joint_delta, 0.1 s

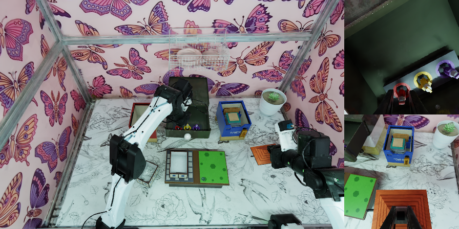R joints 3 44 58 -56 -3 -3, 234 -281 274, 74 10 -67, 14 -99 0, 16. L joints -32 127 133 -78 0 1, 417 42 194, 26 -16 -95, -54 -84 0, 21. Camera -123 71 906, 64 0 -77, -1 -100 -1

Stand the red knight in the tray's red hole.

R500500500500500500494 L501473523514502500501
